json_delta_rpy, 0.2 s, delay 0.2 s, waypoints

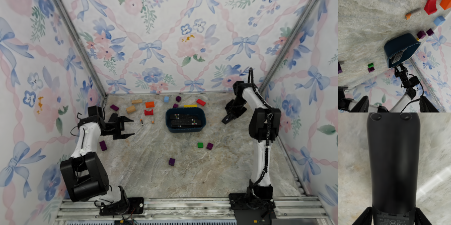R 480 -333 44, 5 0 -100, -78 -62 -4, 45. L 332 264 177, 38 -70 -60, 87 6 48, 62. Camera -118 68 882, 61 0 -80, -3 -100 -2

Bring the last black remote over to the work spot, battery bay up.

{"right": {"position": {"x": 0.0, "y": 37.4, "z": 11.9}, "rotation": {"roll": -1.3, "pitch": -3.4, "yaw": -12.4}, "grip": 0.00}, "left": {"position": {"x": 0.2, "y": -0.4, "z": 0.7}, "rotation": {"roll": -0.6, "pitch": -0.5, "yaw": 0.1}, "grip": 0.64}}
